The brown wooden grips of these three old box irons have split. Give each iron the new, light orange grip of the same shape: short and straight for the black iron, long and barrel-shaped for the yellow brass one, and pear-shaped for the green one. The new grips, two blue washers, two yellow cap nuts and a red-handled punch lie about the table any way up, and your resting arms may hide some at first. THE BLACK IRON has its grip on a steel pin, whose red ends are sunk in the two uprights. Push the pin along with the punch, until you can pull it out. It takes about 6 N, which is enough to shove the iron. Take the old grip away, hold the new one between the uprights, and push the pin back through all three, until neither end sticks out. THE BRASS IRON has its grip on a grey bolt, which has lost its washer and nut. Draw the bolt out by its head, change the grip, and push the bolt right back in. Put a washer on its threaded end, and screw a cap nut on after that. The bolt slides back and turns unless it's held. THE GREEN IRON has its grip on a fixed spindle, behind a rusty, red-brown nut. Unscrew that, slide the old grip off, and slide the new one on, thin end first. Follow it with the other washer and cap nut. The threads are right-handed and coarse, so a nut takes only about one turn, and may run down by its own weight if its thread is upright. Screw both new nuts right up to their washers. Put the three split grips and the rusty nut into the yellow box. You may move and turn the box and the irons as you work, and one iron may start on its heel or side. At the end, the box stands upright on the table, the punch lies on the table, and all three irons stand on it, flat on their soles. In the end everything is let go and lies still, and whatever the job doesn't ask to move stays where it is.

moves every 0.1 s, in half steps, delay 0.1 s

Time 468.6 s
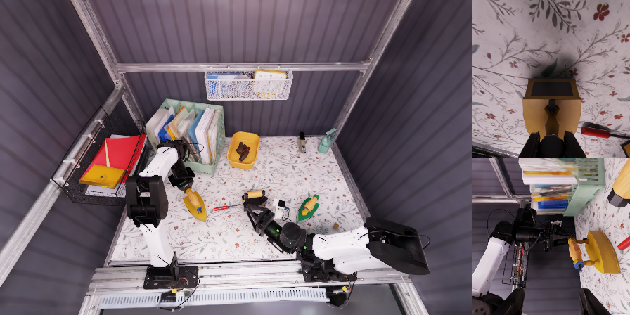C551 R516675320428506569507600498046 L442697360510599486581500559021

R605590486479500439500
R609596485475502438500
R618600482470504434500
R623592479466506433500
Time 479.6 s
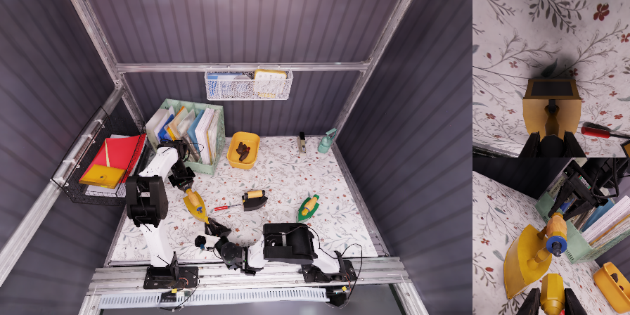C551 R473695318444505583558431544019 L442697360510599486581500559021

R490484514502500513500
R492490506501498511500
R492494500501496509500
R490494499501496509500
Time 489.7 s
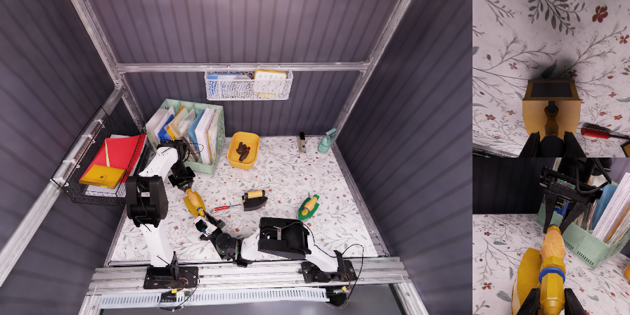C551 R467694326442502582578472556018 L442697360509599487581500558021

R493502504416500619500
R493502504416500619500
R493502504416500619500
R493500504415500621500
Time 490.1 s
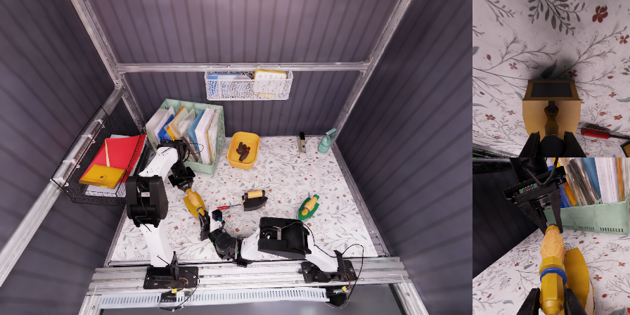C551 R467696326441502581575540553018 L442697360509599487581500558021

R491500503415500621500
R491500503418500619500
R491498503418500619500
R491498503418500619500
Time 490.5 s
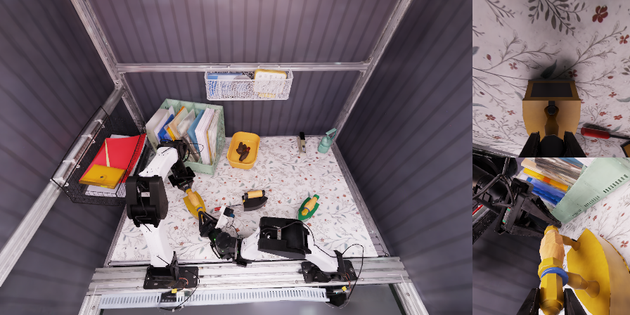C551 R466696326441502580536590525018 L442697360509599487581500558021

R493498504424500613500
R493496504428500606500
R493496504446500580500
R493496504462500557500
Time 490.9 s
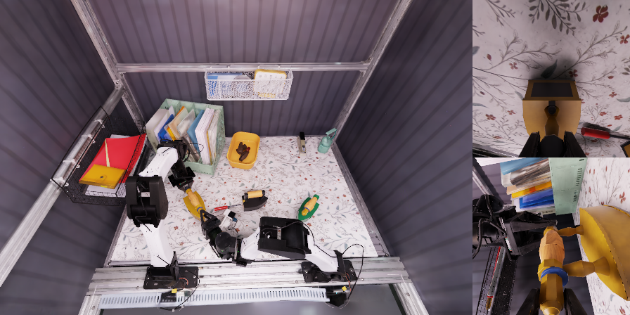C551 R465696325440501580486598489019 L442697360509599487581500559021

R493496504479502535500
R493498502490502520500
R493496502495502511500
R493496502498502508500
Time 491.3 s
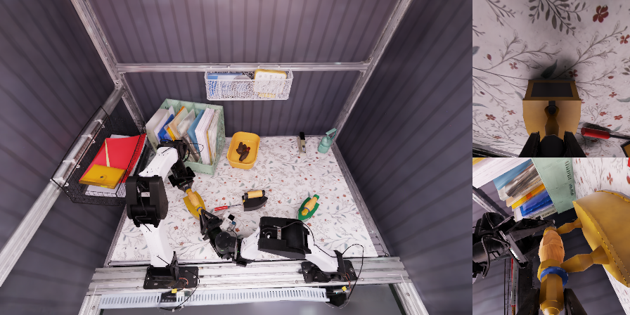C551 R465696325440500580470592477019 L442697360509599487581500559021

R493496502498502506500
R493496502
R493496502
R493496502
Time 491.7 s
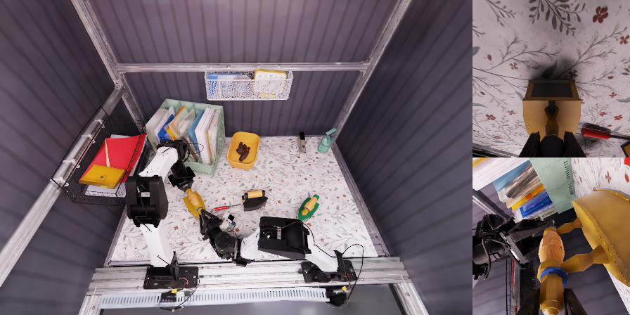C551 R464696325441500580468592476019 L442697360509599487581500559021

R493496502
R493496502
R494496500
R494496500
R494496500
R494496500
R496500499
R498502499500500500500
R499502498
hold
R501502498501500498517
R499502498501500498517
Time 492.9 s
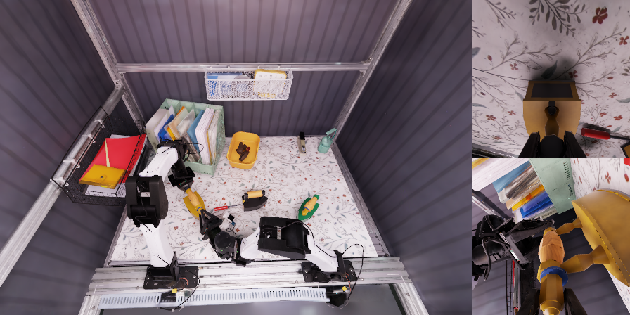C551 R464696325441501581468591476021 L442697360509599487581500559021

R499502498501498498511
R497502489 L499500504
R496504486
R497504489 L499500504
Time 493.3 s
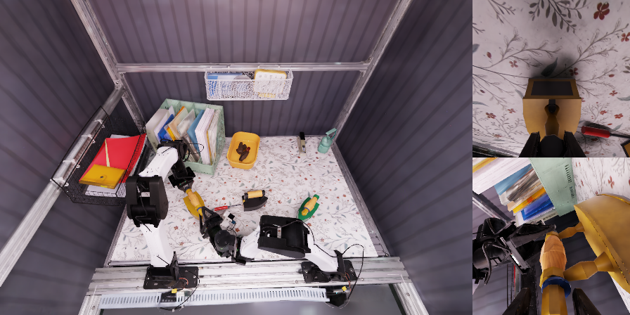C551 R465696327442501581467591476034 L442697359510599486581501559020

R500502492515498477500
R500502492532498456500
R501502490557498421500
R500500485576498394500
R500500485590498377500
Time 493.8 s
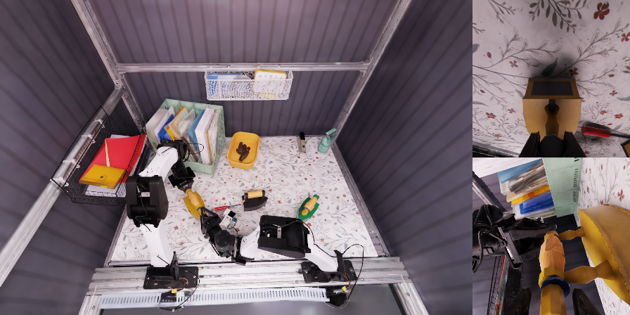C551 R465696327441501581490599491034 L442697359510599486581501559021

R502500486597500368500
R505500491600500363500
R506500494601502361500
R506502494601502359500
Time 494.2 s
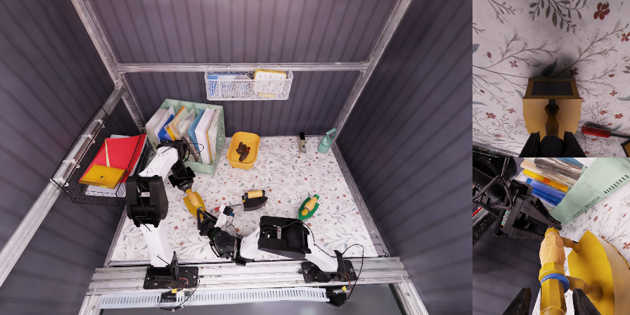C551 R466696327441502581549581534034 L442697359510599486581501559021

R506502494601502359500
R506502494601502359500
R506502494601502359500
R506504494601502359500
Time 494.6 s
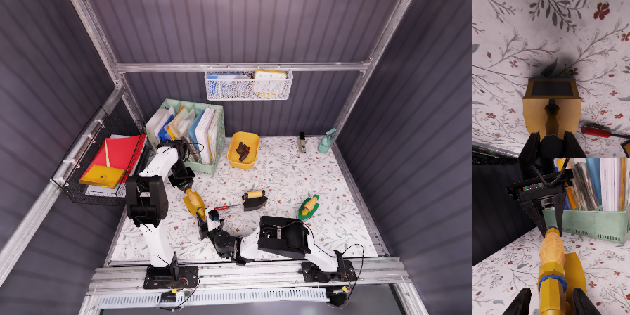C551 R466694327442503582581510557034 L442697359510599486581501559021

R506504494601502359500
R506504494601502359500
R506502494601502359500
R506502494601502359500
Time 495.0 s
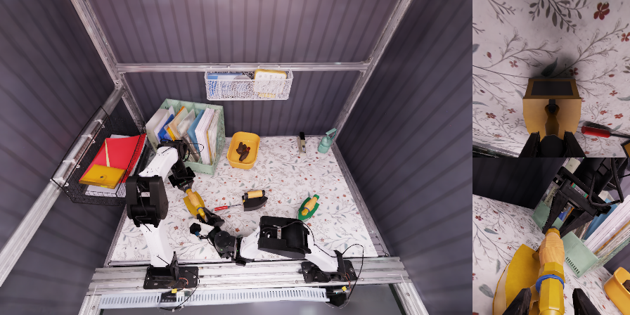C551 R466693327443502582560432543034 L442697359510599486581501559021

R506502494601502359500
R506502494593502372500
R506502494584502383500
R506502494561500418500
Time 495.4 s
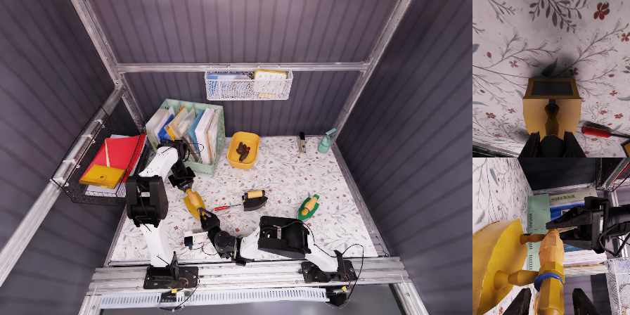C551 R465692326444501583501400501034 L442697359510599486581501559021

R506502494540500445500
R506502494524500470500
R506502494513500485500
R506502494506500494478
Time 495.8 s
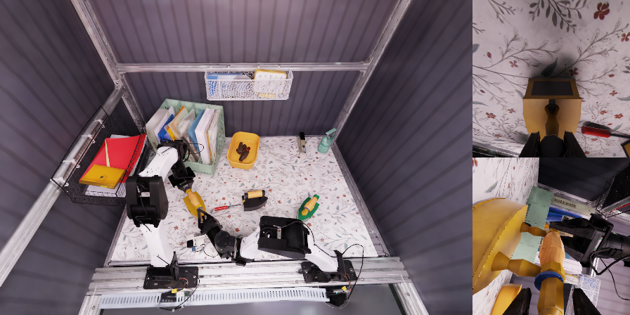C551 R464693326444500583472406481034 L442697359510599486581501559021

R506502494502500499478
R506502494502500501488
R506502494499500502494
R506502494499500502494
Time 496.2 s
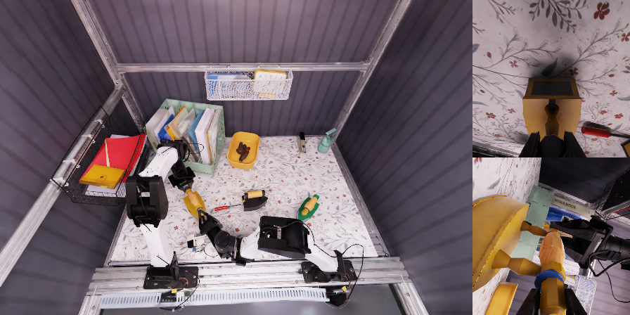C551 R464693326443500582469407479019 L442697359510599486581501559021

R506502495499500502494
R504502495485500521504
R502502494474500538500 L497500503
R502504501452500567500 L496500505
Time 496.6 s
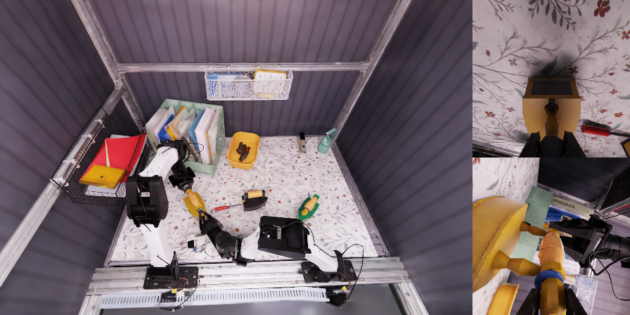C551 R465692326443499582474405481019 L443697359510598485581500559020

R503504503437500590500 L496500505
R501504502424500604500 L496500505
R501502504419500613500 L496500505
R501502504416500617500 L496500505
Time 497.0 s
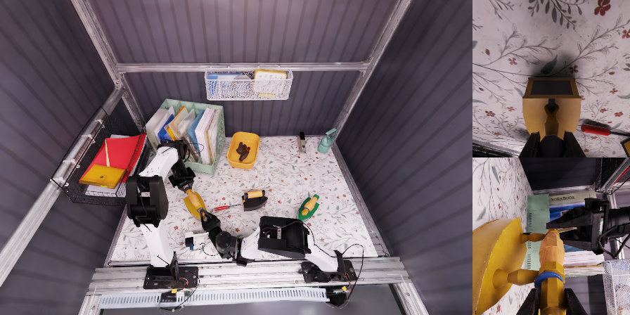C551 R466693326443500582512401509019 L443697359510598485581500559020

R501502504416500619500 L496500505
R501502504415500621500 L498500506
R500502506412500624500 L498500506
R498500506411500628500 L500500508
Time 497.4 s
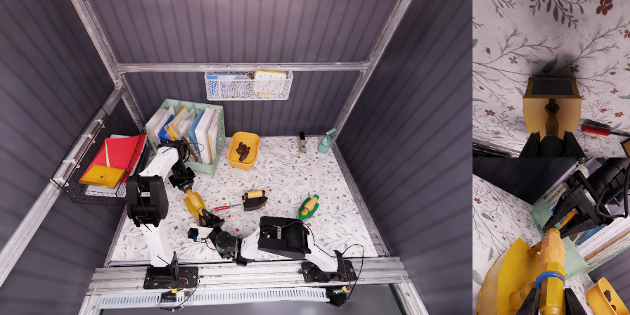C551 R466693327443502582558430542019 L443697359510598484580501559020

R498500506411500628500 L500500508
R498500506412500624500 L500500508
R498500506412500624500 L498500508
R498500508414500624500 L498500508
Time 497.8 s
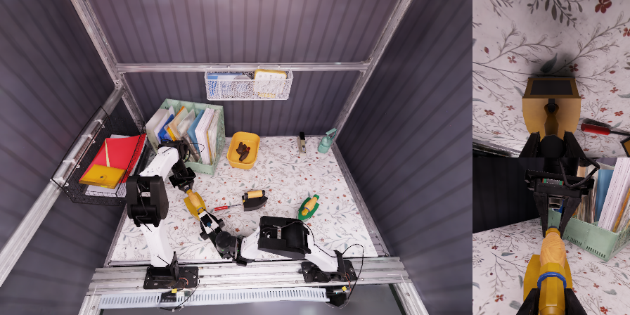C551 R467695327442502581581495558019 L443697359511598484581501559020

R498500508415500622500 L498500508
R498500508415500622500 L496500507
R500500508415502622500 L496500505
R500500508413502622500 L496500505
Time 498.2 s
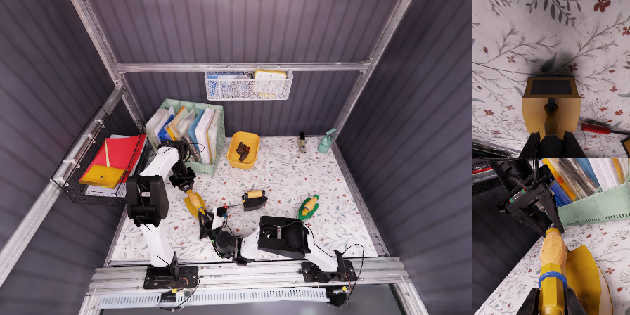C551 R466696327440502580565560547019 L444697358511598484581500558020

R499500510409502627500 L496500505
R499500510408502631490 L496500505
R499500510405502632490 L496500505
R498500512413502620490 L496500505
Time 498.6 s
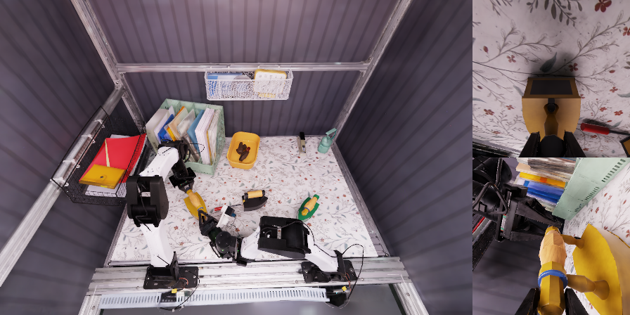C551 R465696326439501579522596516020 L444697358511598484581501559020

R500500513424504606490 L496500505
R500502513442504581504 L497500503
R500502515456504562490 L496500505
R500502515468504543493 L497500503
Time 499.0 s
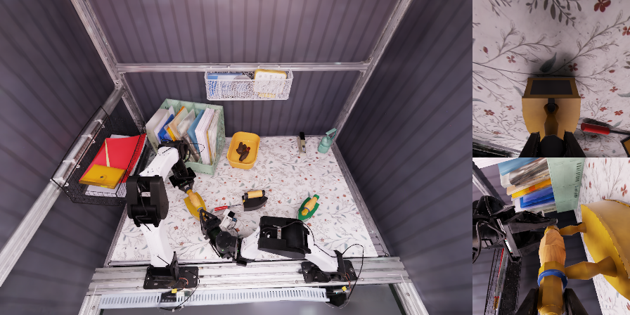C551 R464696325439500579483598487020 L444697358511598484581500558020

R500502515479506529493 L497500503
R500504515483506520493 L497500503
R502504515489506515490 L497500503
R502504515491506510490 L497500503
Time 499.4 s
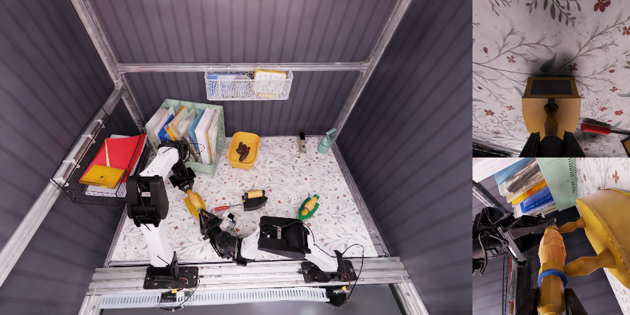C551 R464696325439499579472594479020 L444697358511598484581500558020

R500504515493506508490 L497500503
R501504511494504506490 L497500503
R501504509497504503490
R503504509
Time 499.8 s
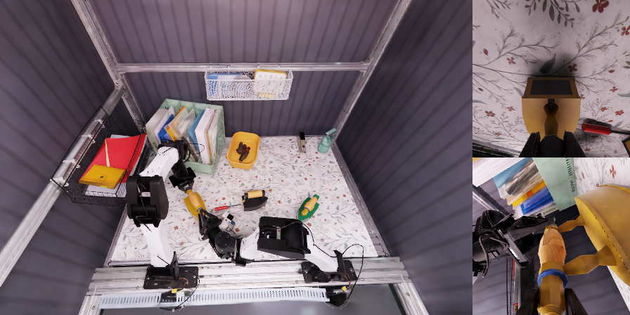C551 R463696325439499580468592477019 L443697359510598485582500557020

R503504509499502498504
R504504507
R504504507501502498490
R504504507
